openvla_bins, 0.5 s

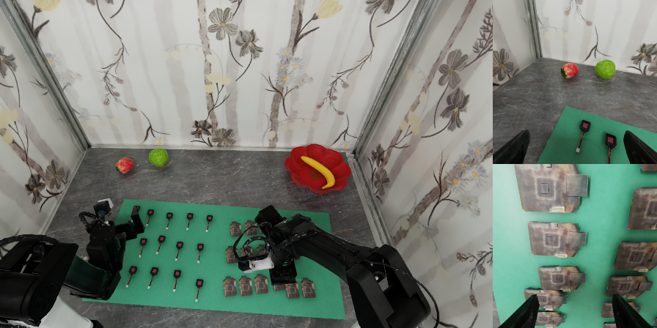R 90 312 828, -4 66 75, -12 -75 65, 70. L -392 152 870, -23 -58 78, 97 -21 13, 95. Camera 874, 4 -67 -74

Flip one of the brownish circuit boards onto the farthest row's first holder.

128 129 128 127 127 128 185 128 128 128 128 128 128 255
